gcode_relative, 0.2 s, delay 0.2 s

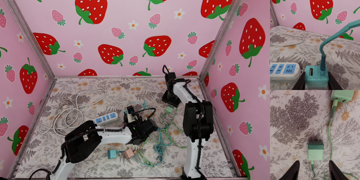R 445 -283 79, 21 -12 -97, -55 -84 -1, 55. L 358 -20 111, 92 34 -20, 35 -93 5, 39. Camera -126 -54 887, 65 0 -76, -1 -100 0

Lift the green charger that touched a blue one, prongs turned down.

T1 G91 G1 X0.7 Y0.2 Z-0.3 A0.0 B0.0 C0.0 S55.9
T2 G91 G1 X-0.3 Y0.3 Z0.7 A0.2 B0.2 C-0.2 S0.0
